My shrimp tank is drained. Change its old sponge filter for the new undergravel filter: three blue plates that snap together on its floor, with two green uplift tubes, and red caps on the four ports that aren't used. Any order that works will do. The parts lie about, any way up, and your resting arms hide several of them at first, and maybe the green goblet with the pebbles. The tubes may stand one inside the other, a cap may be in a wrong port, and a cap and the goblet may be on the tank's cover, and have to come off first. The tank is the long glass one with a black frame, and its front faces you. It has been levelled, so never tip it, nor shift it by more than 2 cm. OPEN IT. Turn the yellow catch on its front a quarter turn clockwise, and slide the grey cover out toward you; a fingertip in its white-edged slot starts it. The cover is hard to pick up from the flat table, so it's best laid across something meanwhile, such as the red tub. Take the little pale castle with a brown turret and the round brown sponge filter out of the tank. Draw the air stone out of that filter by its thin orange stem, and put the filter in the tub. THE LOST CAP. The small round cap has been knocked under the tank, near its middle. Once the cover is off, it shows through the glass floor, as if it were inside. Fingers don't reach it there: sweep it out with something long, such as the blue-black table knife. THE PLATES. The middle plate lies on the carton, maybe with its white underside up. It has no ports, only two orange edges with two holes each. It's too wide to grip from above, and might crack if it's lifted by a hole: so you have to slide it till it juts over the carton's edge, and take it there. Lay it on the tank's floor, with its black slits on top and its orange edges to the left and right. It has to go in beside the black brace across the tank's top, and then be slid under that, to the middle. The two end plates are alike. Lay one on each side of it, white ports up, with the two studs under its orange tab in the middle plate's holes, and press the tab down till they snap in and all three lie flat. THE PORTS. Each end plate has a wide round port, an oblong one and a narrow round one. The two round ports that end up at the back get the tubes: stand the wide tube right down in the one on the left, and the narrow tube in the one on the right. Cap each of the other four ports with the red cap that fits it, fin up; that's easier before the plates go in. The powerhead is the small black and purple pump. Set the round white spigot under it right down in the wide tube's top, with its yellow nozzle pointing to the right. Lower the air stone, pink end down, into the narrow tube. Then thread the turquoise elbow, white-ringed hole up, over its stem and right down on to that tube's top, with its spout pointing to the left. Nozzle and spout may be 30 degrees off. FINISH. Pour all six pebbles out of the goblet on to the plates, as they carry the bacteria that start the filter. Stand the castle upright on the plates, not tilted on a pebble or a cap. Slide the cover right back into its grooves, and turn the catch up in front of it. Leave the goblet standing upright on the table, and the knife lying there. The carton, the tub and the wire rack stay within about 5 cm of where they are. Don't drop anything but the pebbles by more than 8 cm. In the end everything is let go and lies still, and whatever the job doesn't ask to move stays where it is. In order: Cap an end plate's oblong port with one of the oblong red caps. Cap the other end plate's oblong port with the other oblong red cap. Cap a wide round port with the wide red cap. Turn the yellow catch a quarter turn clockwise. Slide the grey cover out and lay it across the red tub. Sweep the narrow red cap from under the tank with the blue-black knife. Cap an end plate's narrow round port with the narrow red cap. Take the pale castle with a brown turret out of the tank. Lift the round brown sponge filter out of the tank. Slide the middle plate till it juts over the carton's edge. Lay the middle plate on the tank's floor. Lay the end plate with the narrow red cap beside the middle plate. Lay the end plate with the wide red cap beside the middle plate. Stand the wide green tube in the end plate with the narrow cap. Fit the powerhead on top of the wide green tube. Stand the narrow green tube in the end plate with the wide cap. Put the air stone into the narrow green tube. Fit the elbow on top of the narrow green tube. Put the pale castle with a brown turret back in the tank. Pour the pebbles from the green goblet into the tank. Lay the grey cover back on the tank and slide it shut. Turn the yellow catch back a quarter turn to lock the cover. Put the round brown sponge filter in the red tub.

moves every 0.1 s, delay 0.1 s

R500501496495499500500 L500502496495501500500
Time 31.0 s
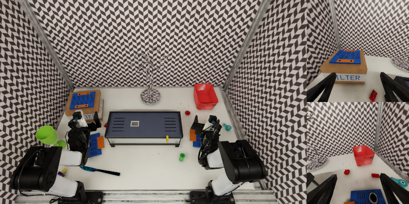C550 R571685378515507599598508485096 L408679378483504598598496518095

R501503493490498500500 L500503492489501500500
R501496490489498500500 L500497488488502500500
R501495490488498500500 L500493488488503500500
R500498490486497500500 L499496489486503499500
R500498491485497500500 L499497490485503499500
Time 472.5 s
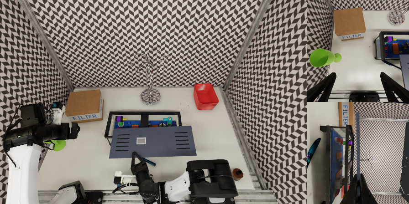C550 R475678323461503592496400501005 L403657343498583556600501503095

R486490488500504508496
R488493491500503507496
R486497490500501507496
R487495490500500506496
R490494493500499507496
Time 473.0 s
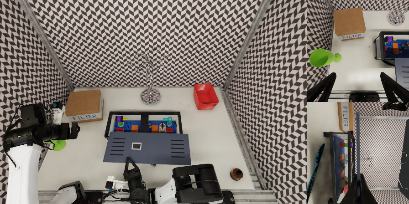C550 R470681318466502594498400501005 L403657343498583556600501503095

R493493496500499507496
R494494497500499506496
R494495497500498505496
R494495497500498505496
R493496497500498505496
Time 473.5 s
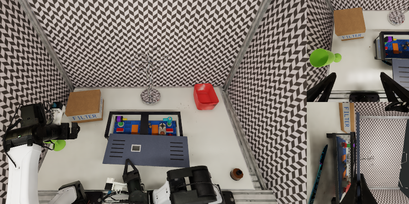C550 R469683318467502594498400501005 L403657343498583556600501503095

R494495497500498505496
R494492497500498505496
R494489497500498506496
R494488497500498506496
R494488497500498505496
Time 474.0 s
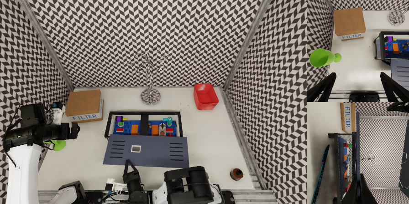C550 R469685318467502594498400501005 L403657343498583556600501503095

R494489497500498504496
R494490497500498504496
R496491497500498503496
R497493498
R499495499
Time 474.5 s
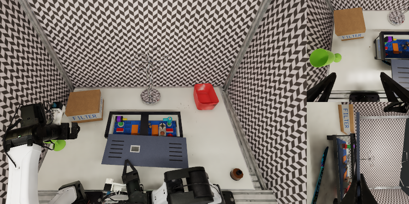C550 R468684317466501594501400501005 L403657343498583556600501503095

R499495500
R499495500
R499496500
R499496500
R499498500
hold
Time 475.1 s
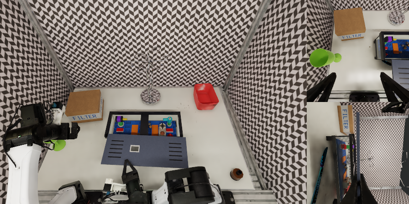C550 R468683317466500594502400501005 L403657343498583556600501503095

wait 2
R496501501500499500496
R492500502499497500496
R489499503498497501496
R489499504498497501496
R493503504
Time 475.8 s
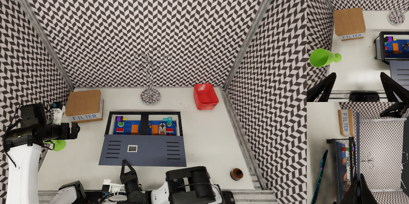C550 R465682316463501593503400502005 L403657343498583556600501503095

R497508505
R500513505
R501516506
R506516505
R509516505
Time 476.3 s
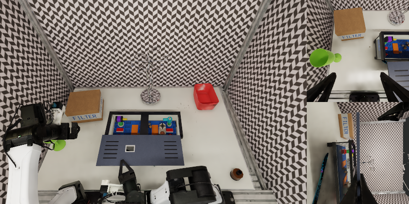C550 R464681316460501592504400503005 L403657343498583556600501503095

R511515505
R510518505500502497496
R507520505500502496496
R505519505500502496496
R505522505500502495496
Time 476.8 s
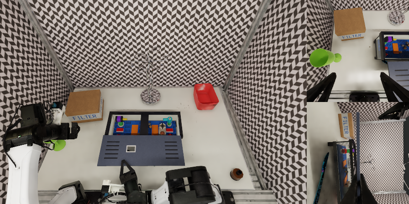C550 R465682316460501592505400503005 L403657343498583556600501503095

R504523505500502494496
R504521505500502495496
R505519505500502495496
R505517505500502496496
R505516505500502496496
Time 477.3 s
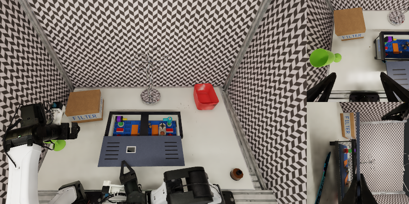C550 R464684316460501592502400503005 L403657343498583556600501503095

R505516505500502496496
R505516505500502496496
R505514504499502497496
R504509502
R503504501
R502502501
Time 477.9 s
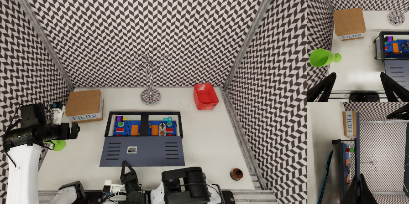C550 R465688317461503592500400503005 L403657343498583556600501503095

R502502501
R502502500
R502501500
R502502500
R502501500
R502501500
R501501500
R501501500
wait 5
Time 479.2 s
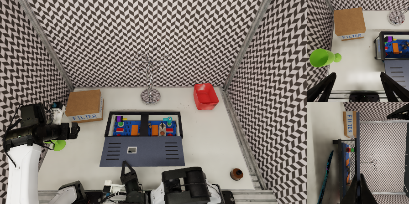C550 R465688317461503592500400503005 L403657343498583556600501503095

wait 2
R501500504
R501499506501502499496
R501499506
R501499509
R500499512
R500499513
R499499514501500500496
R498499513
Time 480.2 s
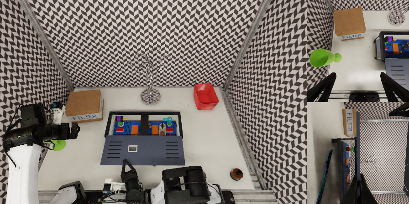C550 R465688319462503593500400503005 L403657343498583556600501503095

R497499513
R497499515
R498499515
R498499513
R498499512
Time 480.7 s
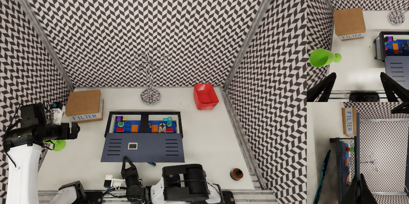C550 R465688323462503593500400503005 L403657343498583556600501503095

R498499513
R498499513
R498499513
R498499513
R498499512
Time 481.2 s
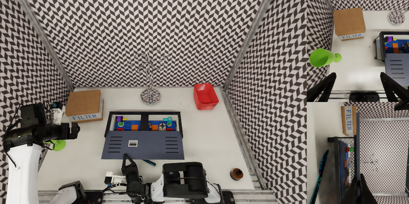C550 R465688326462503593500400504005 L403657343498583556600501503095

R498499513502499499496
R498499513
R498499513
R497499512
R497499512
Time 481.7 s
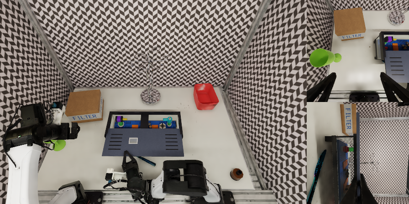C550 R465688329462503592500400503005 L403657343498583556600501503095

R497499512
R497499512
R497499513
R497499513
R497499513
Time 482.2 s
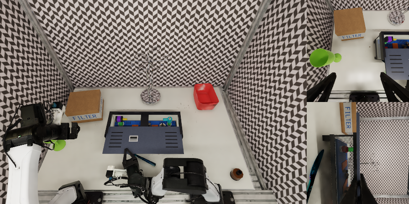C550 R465688333462503592500400503005 L403657343498583556600501503095

R497499513503500500496
R497499513
R497499514
R496498515
R496498515
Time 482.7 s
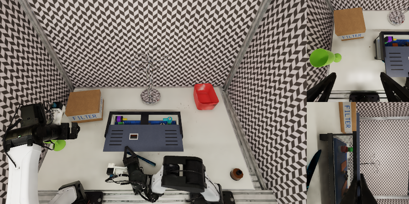C550 R465688335461503592500400503005 L403657343498583556600501503095

R496498515
R496498514
R496498514
R497498515
R497498515
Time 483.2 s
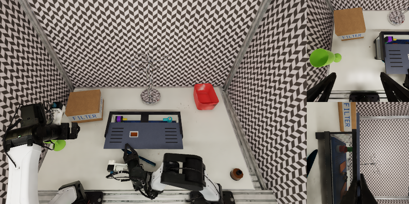C550 R465688339461503592500400503005 L403657343498583556600501503095

R497498515503501500496
R497498512503501500496
R497498510
R497498508
R497497507
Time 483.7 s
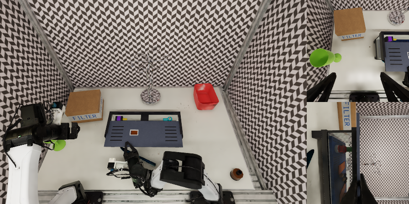C550 R465688341462502592500400502005 L403657343498583556600501503095

R497497507
R497498507
R498497506
R498497503
R499497500
